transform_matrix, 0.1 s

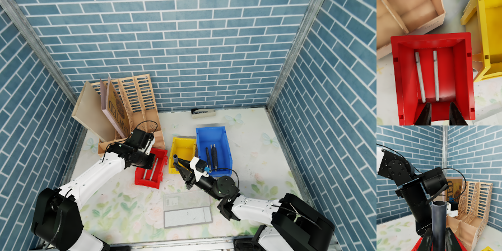R 257 -5 263, 56 79 25, 81 -58 0, 14. L 343 132 119, 33 -16 -93, -32 -95 5, 20. Camera -61 -36 888, 62 -2 -79, -6 -100 -2
right matrix: -0.144 0.815 0.562 0.257 -0.199 -0.580 0.790 -0.005 0.969 0.001 0.245 0.263; gripper: 0.014
left matrix: 0.888 -0.315 0.334 0.343 -0.275 -0.947 -0.164 0.132 0.368 0.054 -0.928 0.119; gripper: 0.020

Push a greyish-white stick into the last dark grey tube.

right gripper: 0.000
left matrix: 0.922 -0.273 0.274 0.339 -0.257 -0.962 -0.094 0.137 0.289 0.017 -0.957 0.110; gripper: 0.021
